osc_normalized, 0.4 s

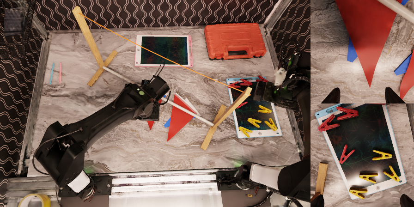R 271 -391 166, 22 -8 -97, -32 -95 1, 92. L 255 60 91, 15 -3 -99, -6 -100 2, 58. Camera -7 29 866, 37 -1 -93, -4 -100 -1

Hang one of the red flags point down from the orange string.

[0.001, -0.002, 0.002, -0.003, 0.002, 0.001, -1.00, -0.013, -0.067, -0.088, 0.017, 0.079, -0.006, -0.24]
